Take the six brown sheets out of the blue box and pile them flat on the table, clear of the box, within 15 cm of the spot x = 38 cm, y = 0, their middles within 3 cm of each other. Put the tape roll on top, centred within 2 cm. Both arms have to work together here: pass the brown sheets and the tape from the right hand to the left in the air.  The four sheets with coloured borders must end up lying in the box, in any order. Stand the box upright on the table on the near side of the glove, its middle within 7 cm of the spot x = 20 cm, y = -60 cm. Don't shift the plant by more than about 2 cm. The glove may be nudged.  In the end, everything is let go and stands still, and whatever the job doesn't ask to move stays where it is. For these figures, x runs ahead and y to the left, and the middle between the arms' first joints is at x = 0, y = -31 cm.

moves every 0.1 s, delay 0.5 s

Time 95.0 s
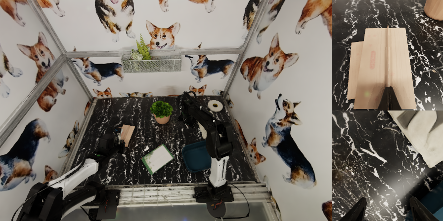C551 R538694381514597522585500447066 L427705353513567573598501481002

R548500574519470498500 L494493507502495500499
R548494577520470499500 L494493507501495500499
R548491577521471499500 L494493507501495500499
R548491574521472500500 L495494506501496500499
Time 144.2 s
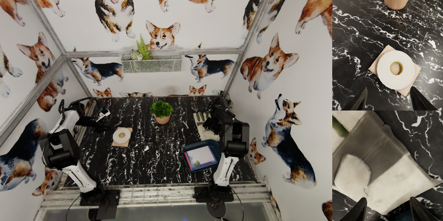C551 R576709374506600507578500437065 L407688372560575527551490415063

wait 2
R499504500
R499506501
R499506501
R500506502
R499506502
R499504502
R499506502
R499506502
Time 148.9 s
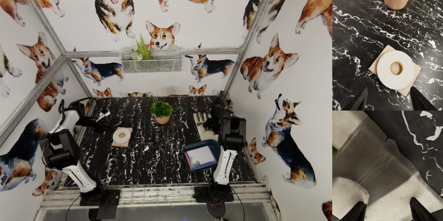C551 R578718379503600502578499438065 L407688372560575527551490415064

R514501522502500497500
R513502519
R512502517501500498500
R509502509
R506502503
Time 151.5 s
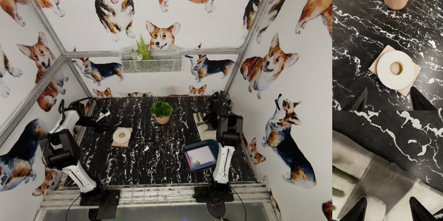C551 R577714386510599503556497417065 L407688372560575527551490415064

R483509489500507507500
R485501493501503507500
R486498492500501506500
R485496491499500506500
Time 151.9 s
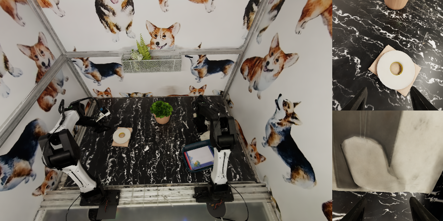C551 R557715378509600499522497402065 L407688372560575527551490415064

R485495490498500506500
R486495490498500506500
R487495490498500506500
R487495490498499506500
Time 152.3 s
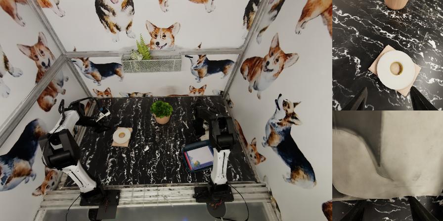C551 R556719377509600500513499401065 L407688372560575527551490415064

R489495492498499505500
R492495494499499503500
R496495496
R499495497
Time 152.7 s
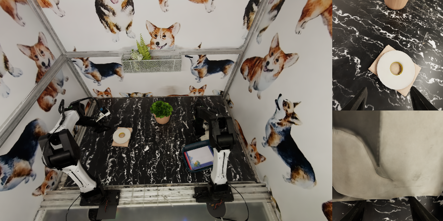C551 R555720377508600501512500401065 L407688372560575527551490415064

R502495500
R502496501
R502498501
R502499502
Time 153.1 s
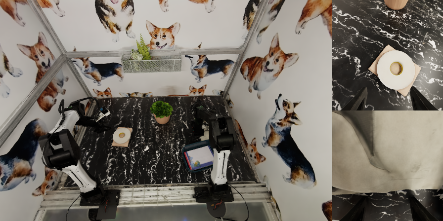C551 R552720375503600499513499401065 L407688372560575527551490415064

R502499502
R502499502
R502499502
R502499502
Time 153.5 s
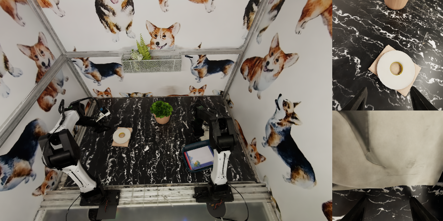C551 R552719374503600499513499401065 L407688372560575527551490415064

R502499502
R501499502
R501499502
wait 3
R500502502
R500504502
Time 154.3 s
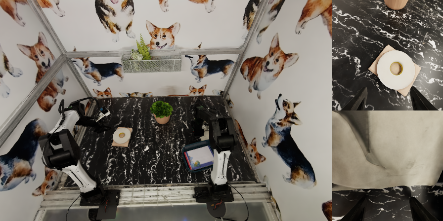C551 R552719374503600499513499401065 L407688372560575527551490415064

R504504507500499500500
R509504513
R512504519
R515508519
R518514515495499500500
R518516513493498500500
R516515512494498500500
R514514512495498500500
R509515504494498500500
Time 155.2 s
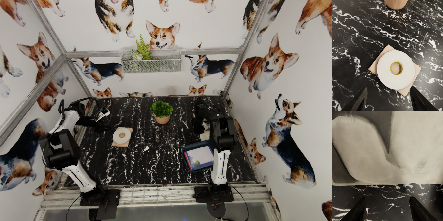C551 R553716380503600504513504401065 L407688372560575527551490415064

R506516499494498500500
R503516495494498500500
R503516494494498500500
R503516495495499500500
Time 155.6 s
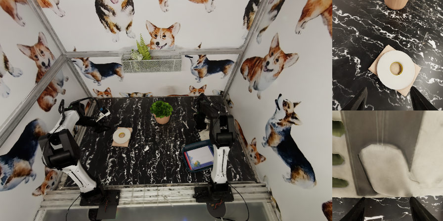C551 R558716387503600504512504401065 L407688372560575527551490415064

R503516496495499500500
R503513496496499500500
R502507498
R502505498
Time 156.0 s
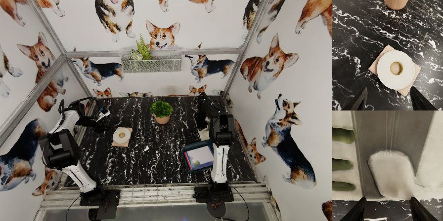C551 R559716388503600504512503401065 L407688372560575527551490415064

R502505498
R502505498
R501505498
R501505498
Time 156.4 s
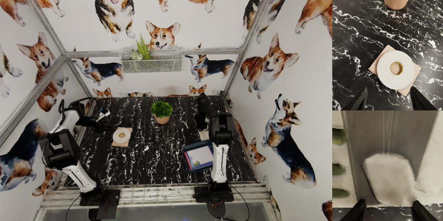C551 R560718388503600501513500401065 L407688372560575527551490415064

R501504498
R501491495498500500500
R501478493496500500500
R501458488496498500500
R500440485498496500500
R497428481500494500500
R496419477502493500500
R496423482505494500500
R496436485506495500500
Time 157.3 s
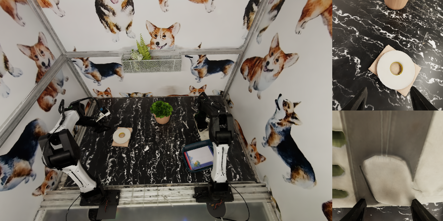C551 R561717387503600498514498401065 L407688372560575527551490415064

R496458489504497500500
R496473491503498500500
R496478495503499500500
R496479497504499500500
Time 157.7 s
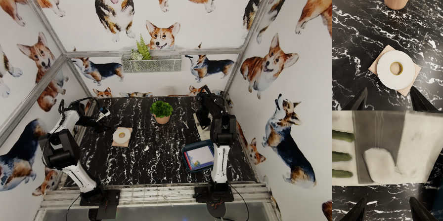C551 R561702384503600495519495402065 L407688372560575527551490415064

R496479499505499500500
R496480500505499500500
R496481500505500500500
R497484500505500500500
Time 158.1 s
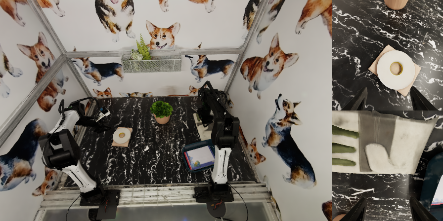C551 R561694381503600496521495402065 L407688372560575527551490415064

R498491500503500500500
R499498500
R499504500
R499504500
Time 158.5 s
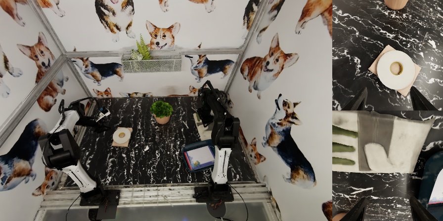C551 R561692381503600496522495402065 L407688372560575527551490415064

R499504500
R499504500
R499504500
R499504500
